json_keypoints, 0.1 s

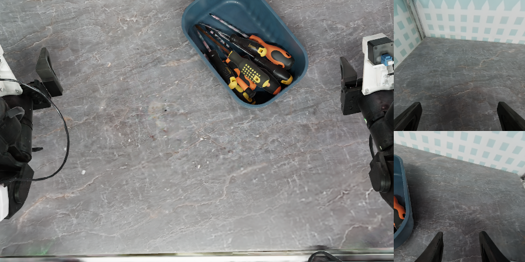R 392 -291 94, 89 9 -44, 18 -97 16, 46. L 393 315 103, 92 18 -34, 18 -98 -3, 94. Camera 159 -1 777, 16 0 -99, -1 -100 0
{"right": {"points": [285.2, -301.5, 146.8, 386.5, -258.9, 88.2, 398.1, -323.1, 99.1]}, "left": {"points": [281.7, 293.1, 143.6, 402.9, 258.8, 101.5, 382.3, 370.7, 104.9]}}

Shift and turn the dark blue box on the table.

{"right": {"points": [316.6, -280.0, 184.8, 405.3, -236.4, 111.2, 420.8, -289.3, 119.7]}}
